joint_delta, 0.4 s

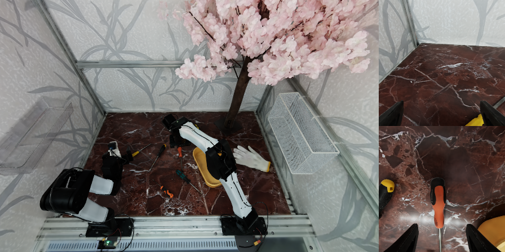R joints 39 132 120 -66 8 32, 400 -7 82, 24 1 -97, 11 -99 1, 60. L joints -3 89 12 64 -16 -2, 359 330 100, 95 22 -23, 22 -98 -3, 95. Camera -125 -58 884, 64 0 -77, -1 -100 0

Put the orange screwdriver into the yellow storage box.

R496545512538493487499
